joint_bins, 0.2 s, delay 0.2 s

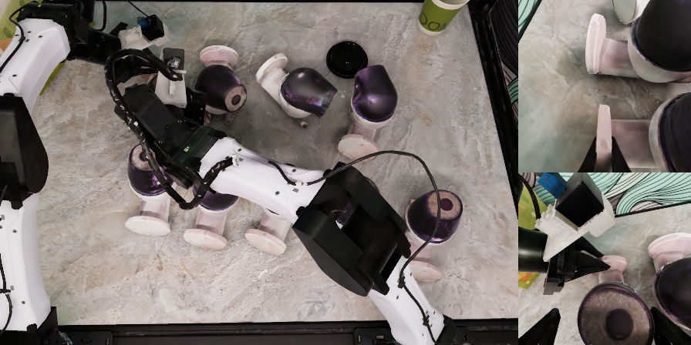R joints 53 130 98 -5 32 41, 429 128 123, 84 23 -49, 9 -95 -29, 87. L joints -3 141 120 -51 42 71, 526 158 64, 19 -68 -71, -98 -19 -8, 12. Camera -1 -21 828, 37 -3 -93, -1 -100 2

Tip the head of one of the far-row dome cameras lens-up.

128 128 128 127 128 129 238 128 128 128 128 127 129 0
